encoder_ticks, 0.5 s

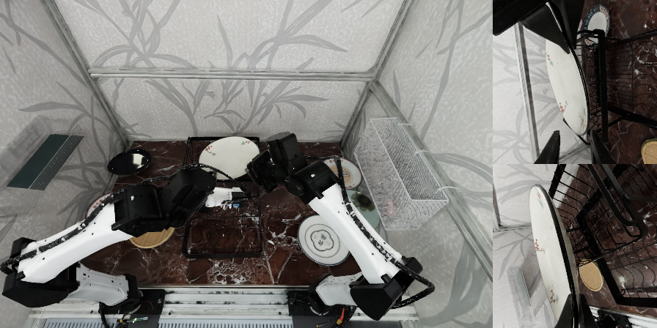R joints 35 78 90 -52 -8 80, 296 -72 339, 55 56 -62, -39 -48 -78, 5. L joints -66 79 94 -55 -39 56, 238 30 367, 82 -29 -50, -50 6 -86, 30. Camera -128 -59 883, 64 0 -77, 1 -100 1
2443,2930,3077,1460,1954,2955,5,1301,2945,3115,1426,1610,2687,30

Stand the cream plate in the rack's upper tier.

2443,2928,3077,1460,1954,2955,0,1371,2973,3040,1538,1678,2688,31
